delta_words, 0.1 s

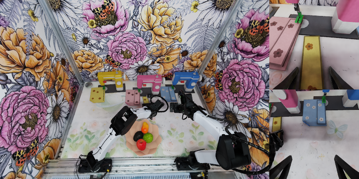R 319 780 493, -3 78 62, 100 3 0, 94. L 117 894 583, -10 62 78, 99 0 12, 67. Camera 912, 0 76 65, 100 0 0

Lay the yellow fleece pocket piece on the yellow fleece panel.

R right 0 close 1 L left 1 down 11 away 4 ccw 1 open 1
